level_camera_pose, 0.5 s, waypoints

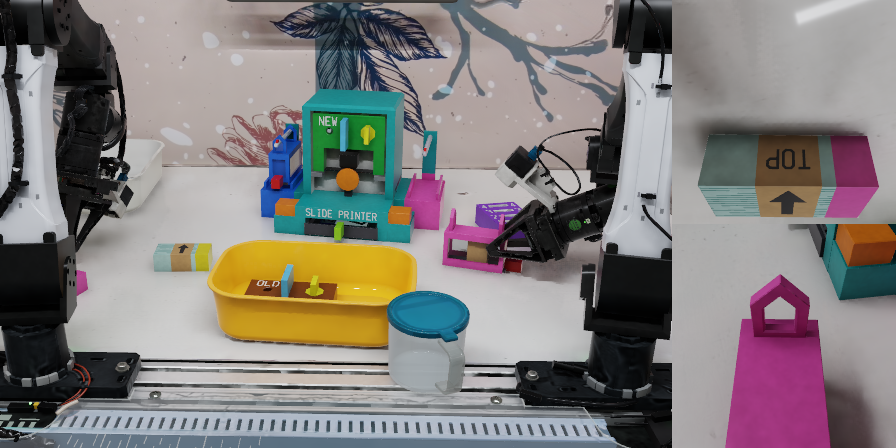R 227 428 991, -82 47 31, 36 1 93, 34. L -361 402 945, -17 91 -39, 91 0 -41, 39. Camera 467, 0 37 93, 100 0 0
R557607498418547531536501593034 L410601486483591461591500459039

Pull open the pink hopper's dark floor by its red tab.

R553594497414545525539526588023 L416600490475594475585510449038
